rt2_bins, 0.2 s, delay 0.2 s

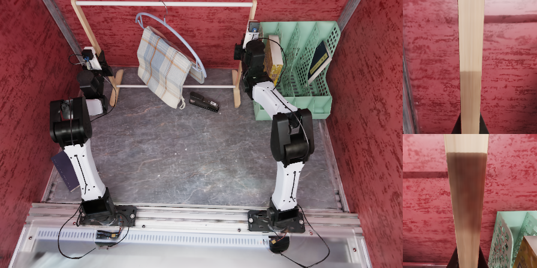R 617 -187 320, 100 2 -3, 2 -100 0, 12. L 609 404 228, 98 3 20, 3 -100 0, 12. Camera -146 -41 941, 48 2 -88, 4 -100 0

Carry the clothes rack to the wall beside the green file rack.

0 128 128 131 128 125 128 109 128 128 129 128 127 128 111
